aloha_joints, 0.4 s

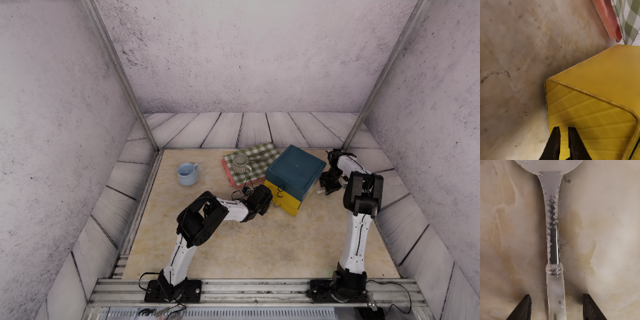R joints -9 136 110 -63 -1 66, 449 -384 13, 0 0 -100, -97 -23 0, 47. L joints -48 122 68 15 -5 -96, 379 -82 39, 60 -51 -62, 48 -40 78, 6. Camera -129 57 903, 66 0 -75, 0 -100 0
[-0.833, 2.133, 1.184, 0.268, -0.088, -1.667, 0.06, -0.161, 2.377, 1.914, -1.104, -0.010, 1.156, 0.49]

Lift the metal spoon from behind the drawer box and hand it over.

[-0.832, 2.134, 1.184, 0.267, -0.087, -1.667, 0.07, -0.163, 2.375, 1.843, -1.024, -0.019, 1.143, 0.45]
